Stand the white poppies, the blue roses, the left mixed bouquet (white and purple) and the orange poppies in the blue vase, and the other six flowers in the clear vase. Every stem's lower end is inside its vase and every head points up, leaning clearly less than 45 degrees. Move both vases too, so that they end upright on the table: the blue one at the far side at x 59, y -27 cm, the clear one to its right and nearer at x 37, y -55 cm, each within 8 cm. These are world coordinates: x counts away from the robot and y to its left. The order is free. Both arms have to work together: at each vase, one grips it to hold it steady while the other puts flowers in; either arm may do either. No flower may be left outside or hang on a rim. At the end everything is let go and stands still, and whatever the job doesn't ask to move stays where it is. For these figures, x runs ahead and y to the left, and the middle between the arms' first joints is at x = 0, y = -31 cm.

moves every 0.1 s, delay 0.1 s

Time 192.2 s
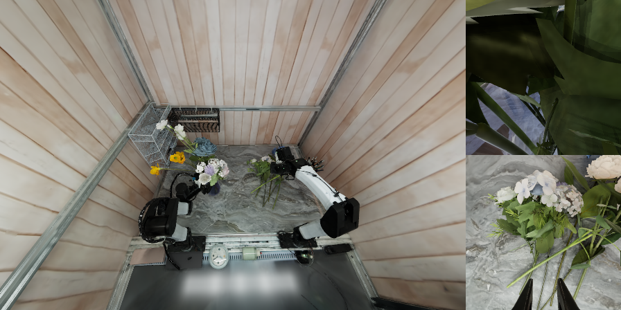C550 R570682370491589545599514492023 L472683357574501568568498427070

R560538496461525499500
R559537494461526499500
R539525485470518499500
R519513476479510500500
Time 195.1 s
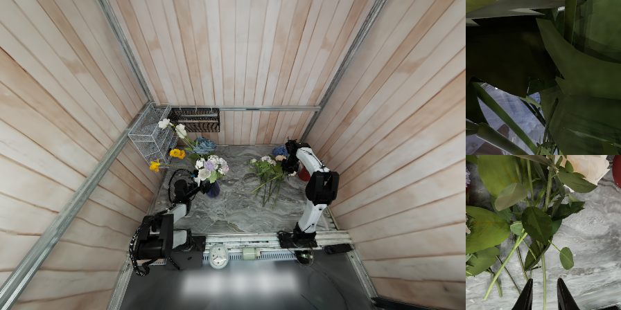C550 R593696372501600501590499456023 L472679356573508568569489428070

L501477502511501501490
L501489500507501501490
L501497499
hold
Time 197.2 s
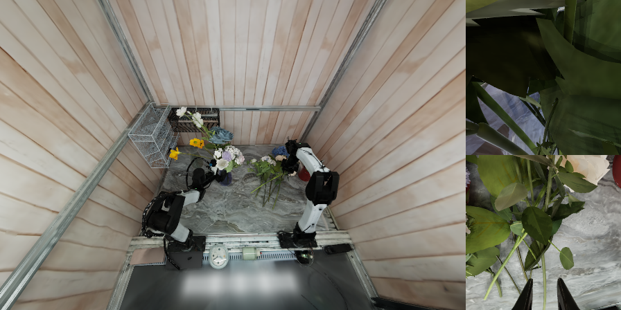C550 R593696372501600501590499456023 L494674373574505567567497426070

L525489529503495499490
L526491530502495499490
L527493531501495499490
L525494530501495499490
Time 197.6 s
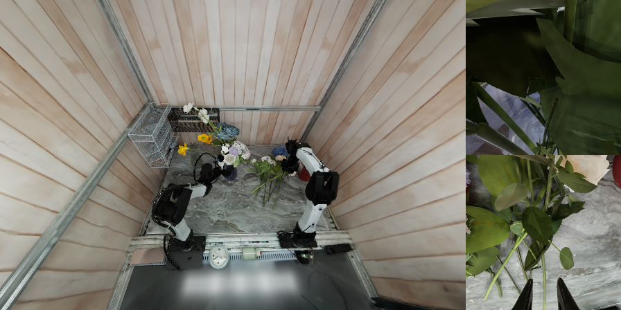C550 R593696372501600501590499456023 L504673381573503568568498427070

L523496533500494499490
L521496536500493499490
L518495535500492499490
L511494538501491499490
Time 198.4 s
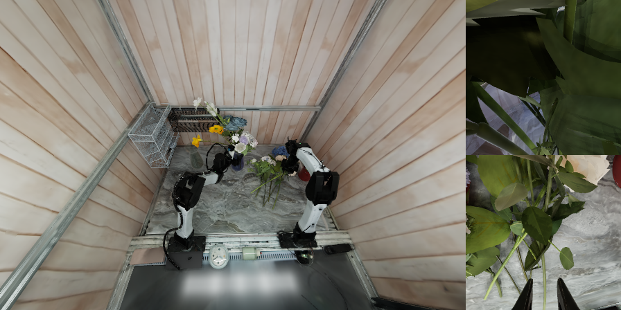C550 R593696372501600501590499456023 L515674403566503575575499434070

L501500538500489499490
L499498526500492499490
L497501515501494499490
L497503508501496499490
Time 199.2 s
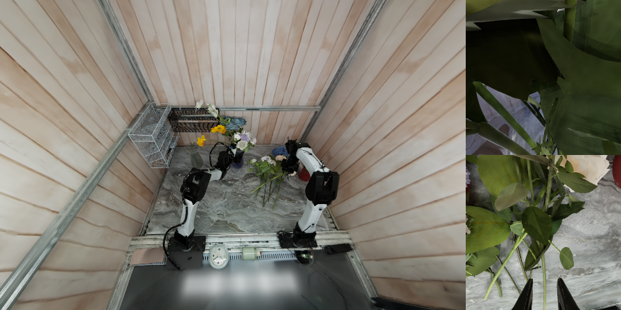C550 R593696372501600501590499456023 L516682414559507580581498441070

L500497503504498497490
L499500503503498498490
L499503503503498498490
L499503503502498498490
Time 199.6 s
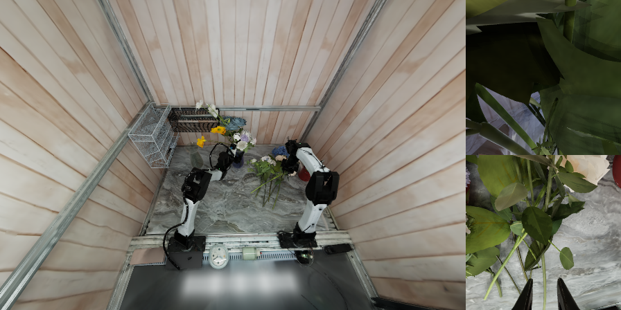C550 R593696372501600501590499456023 L516683414559504581581499441070

L499503502
L498502502
L498502502
L498502502
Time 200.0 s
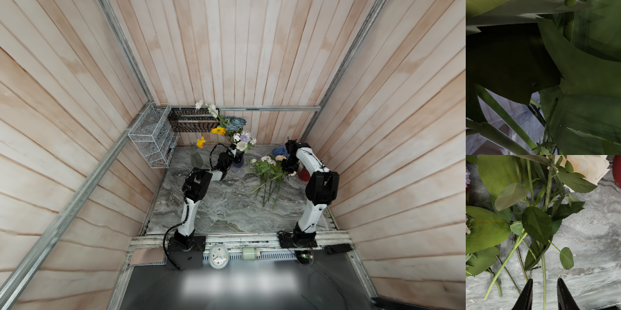C550 R593696372501600501590499456023 L516683414559502581581499441069

L499502502
L499502502
L498502502
L498502502
L499502501
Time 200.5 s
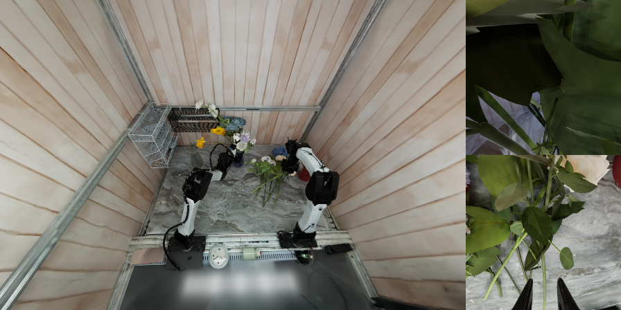C550 R593696372501600501590499456023 L516683415558501581581499442069

L499502501
L500502501
L500502500
L500502500
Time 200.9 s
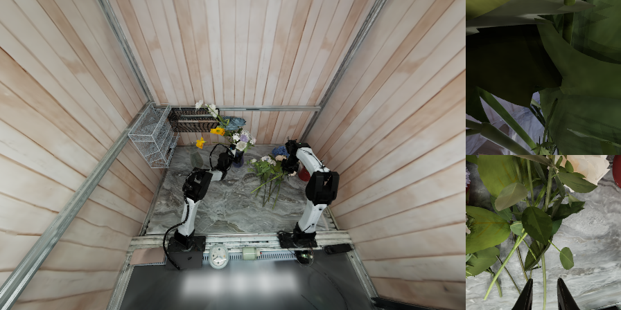C550 R593696372501600501590499456023 L516683415558501582582498443069

L500502500
L500502500499500501525
L501502500499500501525
L500502500499500501522
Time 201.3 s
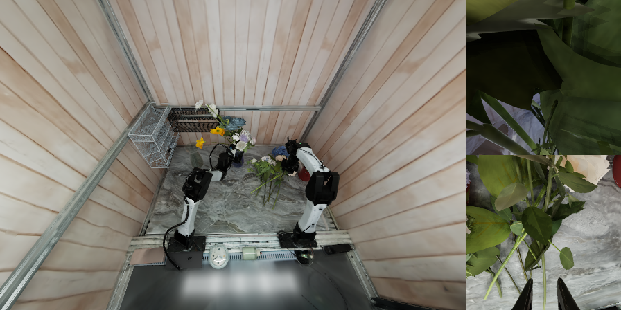C550 R593696372501600501590499456023 L516680416557498582582499443082

L500522498493501504500
L500532497490501505500
L500532496489501505500
L500531496490501505500
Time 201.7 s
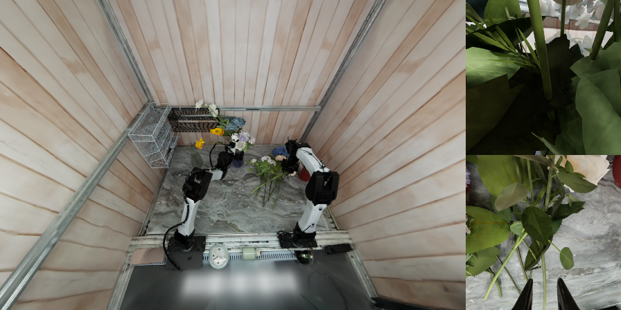C550 R593696372501600501590499456023 L516675416557492582582500443093

L500529497490501505500
L500521498492501504500
L501514499495500503500
L501508499497500502500
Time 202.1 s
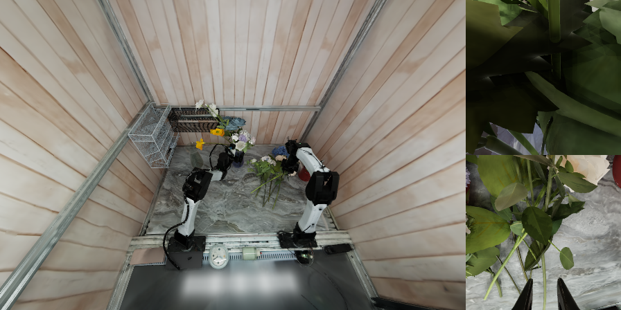C550 R593696372501600501590499456023 L516681415557499582582499443093

L501503500
hold
hold
L500497500
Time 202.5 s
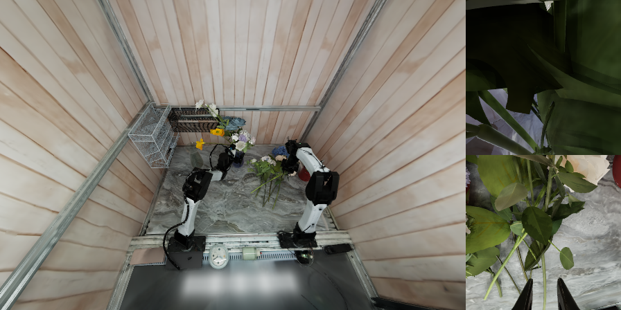C550 R593696372501600501590499456023 L515683415557503582582499443093

L500497500
L500497500
L500497500
L500497500
L500497500
L500497500
L500497500
L500497500
L500497500
L500497500
L500498500
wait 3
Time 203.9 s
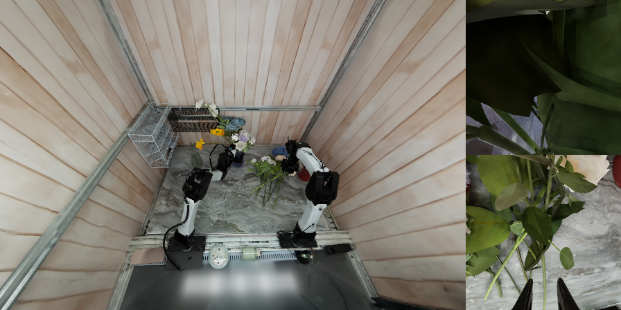C550 R593696372501600501590499456023 L516683415557502582582499443093

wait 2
L491499488
L483500475
L476498467
L476492466
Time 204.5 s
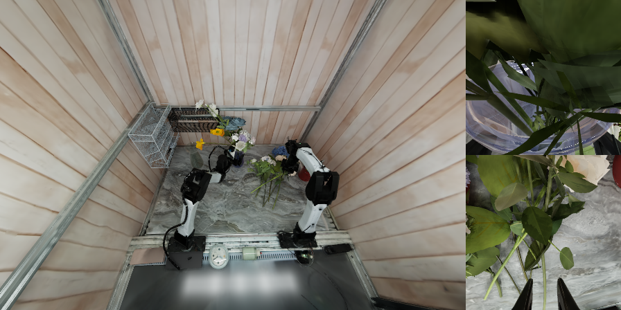C550 R593696372501600501590499456023 L513685410557504582582499443093

L474489467503501498500
L473491468503501498500
L469494470502499498500
L467495472
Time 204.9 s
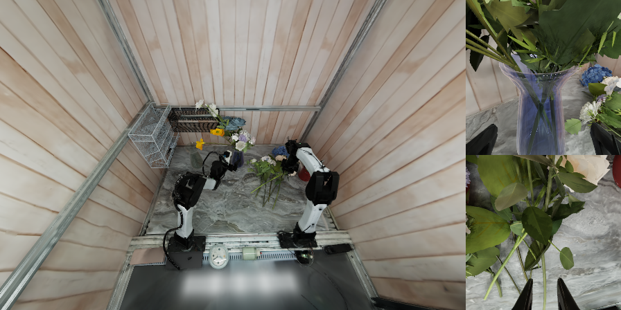C550 R593696372501600501590499456023 L505684398556504582583499444093

L467496474502498499500
L463496478502496499500
L461497481502495499500
L460498483501495499500
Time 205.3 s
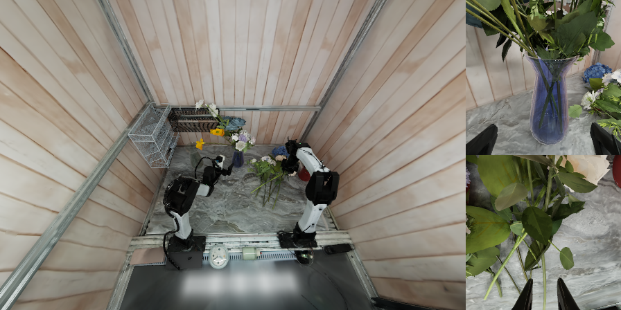C550 R593696372501600501590499456023 L493683389553503585585499447093

L458499487501494499500
L458500489501493499500
L459501490500493500500
L458502491500493500500
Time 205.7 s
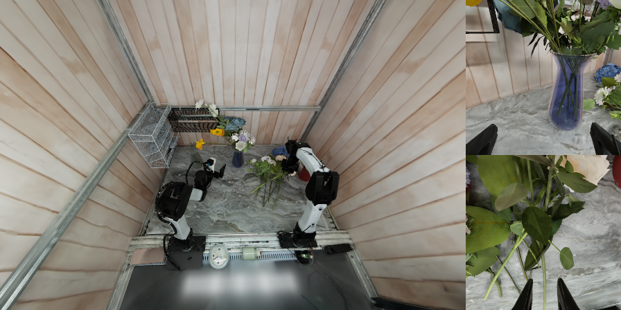C550 R593696372501600501590499456023 L479682385545501589589499455093

L457502493500492500500
L458503494500492500500
L458504495499492500500
L458504495499493500500
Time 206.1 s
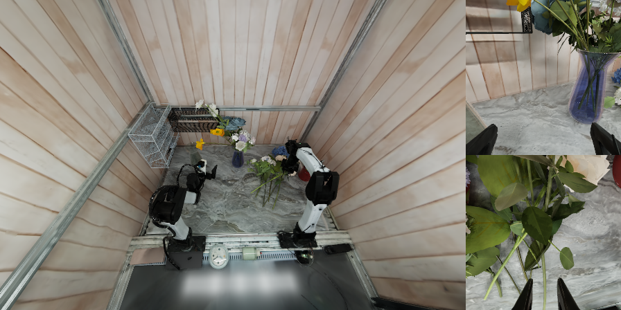C550 R593696372501600501590499456023 L464682383535501594594499465093

L458504495499493500500
L458505498499493500500
L459505500499494500500
L462505501499494499500
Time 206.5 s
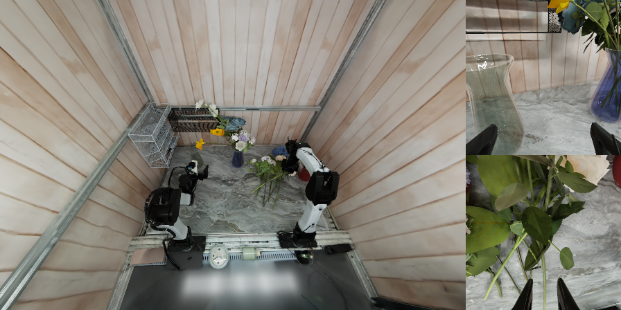C550 R593696372501600501590499456023 L449682382525500597597499475093

L474505501499497499500
L481506505498498499500
L484507509
L483508512498499499500
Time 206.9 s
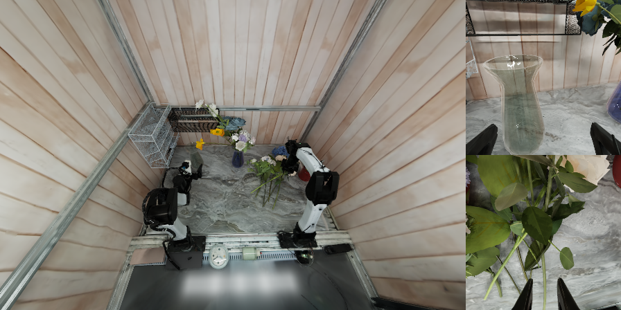C550 R593696372501600501590499456023 L440681382519499598598500481093

L484509513
L487510511497500499500
L490508509
L490507509497500499500
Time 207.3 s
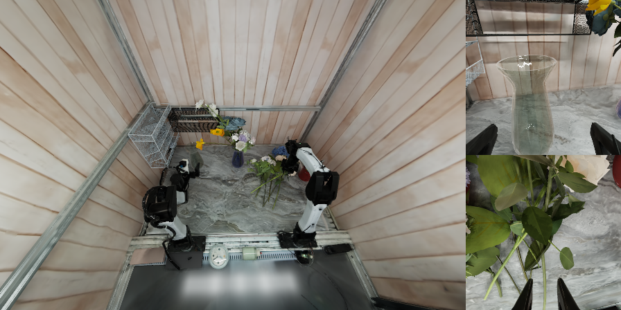C550 R593696372501600501590499456023 L436681385517499599599500483093

L490510509497499499500
L490512509496499499500
L490513509496499498500
L492512507496500498500
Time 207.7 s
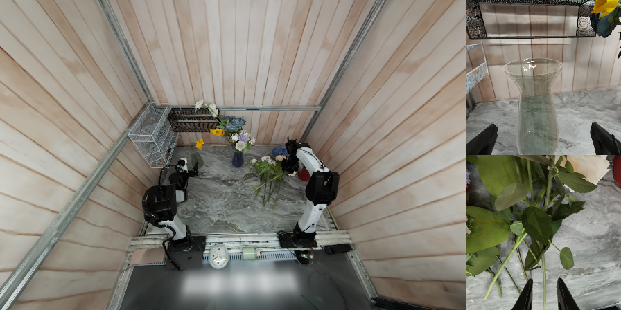C550 R593696372501600501590499456023 L433680386516498599599500484093

L494512506496500498500
L496512505496501498500
L497512505496501498500
L497512505496501498500
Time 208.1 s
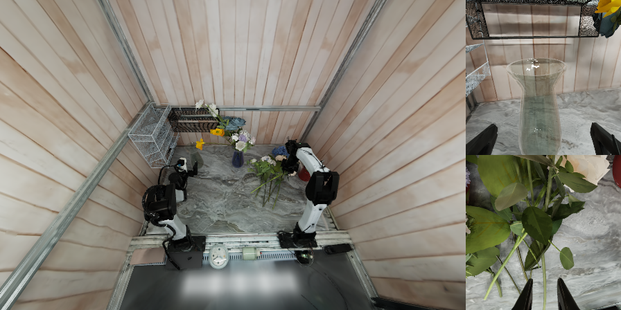C550 R593696372501600501590499456023 L432680387515498599599500485093

L496511505496500498500
L497510503496500499500
L498507502
L499504501
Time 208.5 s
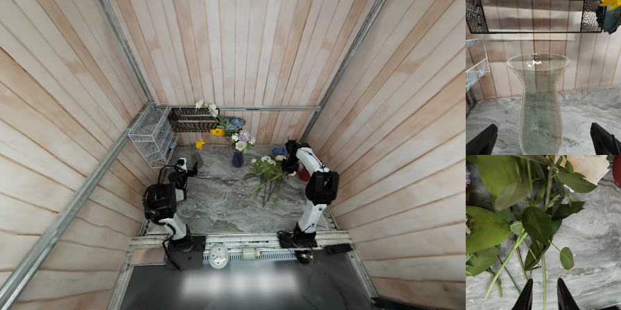C550 R593696372501600501590499456023 L432682388515500599599500485093

L500502501
hold
hold
hold
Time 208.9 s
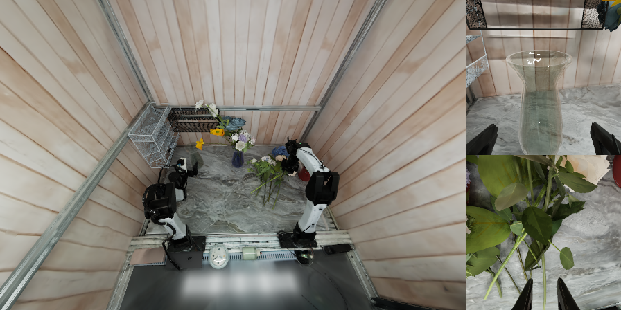C550 R593696372501600501590499456023 L432683388516502599599499484093

hold
L502499515
L504499529
L506500539
L507502531
L506504526
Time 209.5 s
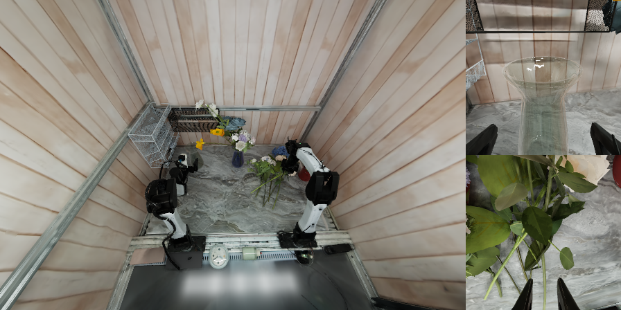C550 R593696372501600501590499456023 L432682397517500599599500483093

L504504522
L503504522
L504504518
L504504515
